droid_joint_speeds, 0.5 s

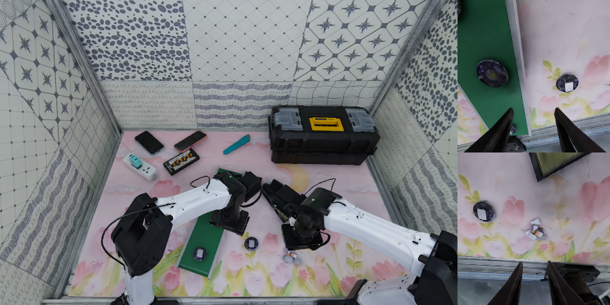R joints 43 80 60 -69 1 38, 164 -146 113, -1 -1 -100, 10 -100 1, 34. L joints -48 106 80 -64 -1 -26, 232 53 82, -1 0 -100, -37 -93 0, 60. Camera -111 59 887, 64 0 -77, 0 -100 0

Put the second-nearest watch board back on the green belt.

[0.27, -0.17, -0.37, 0.17, -0.01, 0.34, 0.61, -0.20, 0.22, 0.23, 0.00, 0.00, -0.20, 0.33]
